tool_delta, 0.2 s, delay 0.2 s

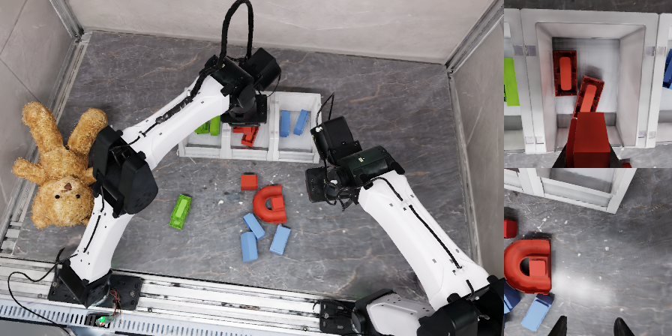R 168 736 272, -4 97 25, 99 0 14, 39. L 0 754 452, 9 96 26, 100 -8 -5, 23. Camera 878, 1 92 39, 100 -2 0

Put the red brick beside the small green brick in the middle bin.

R492475507501496516502 L495502519505506502487
